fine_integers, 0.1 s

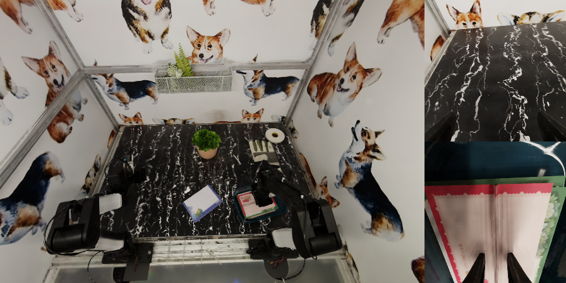R 197 -277 36, 3 -4 -100, -98 -21 -2, 26. L 371 344 85, 89 5 -45, 2 -100 -8, 93. Camera -128 -49 884, 64 -1 -77, -3 -100 -1
19669,-27653,3596,24378,-19604,670,2606,37109,34365,8473,-26122,427,-16062,9260

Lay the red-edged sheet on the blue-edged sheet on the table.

19289,-27659,2714,24495,-19701,531,0,37119,34338,8455,-26130,435,-16060,9260
